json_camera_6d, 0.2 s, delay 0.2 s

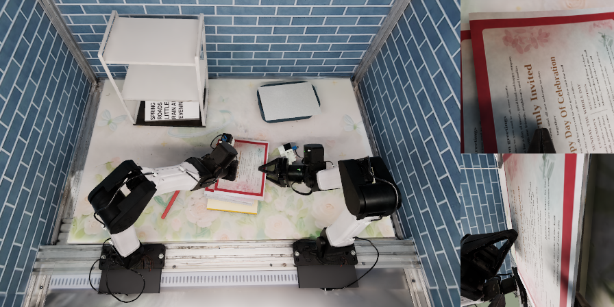R 121 67 991, -92 -1 40, 34 51 79, 52. L 0 43 1003, 35 -8 93, 92 20 -33, 0. Camera 963, 2 -46 -89
{"right": {"position": [0.121, 0.067, 0.991], "rotation": [0.206, -0.863, 0.462, 0.340, 0.505, 0.793], "gripper": 0.052}, "left": {"position": [0.000, 0.043, 1.003], "rotation": [0.159, -0.977, -0.143, 0.922, 0.199, -0.331], "gripper": 0.000}}

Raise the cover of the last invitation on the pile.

{"right": {"position": [0.119, 0.061, 0.981], "rotation": [0.190, -0.863, 0.468, 0.386, 0.503, 0.773], "gripper": 0.044}, "left": {"position": [-0.008, 0.061, 1.018], "rotation": [0.202, -0.976, -0.086, 0.931, 0.218, -0.291], "gripper": 0.000}}
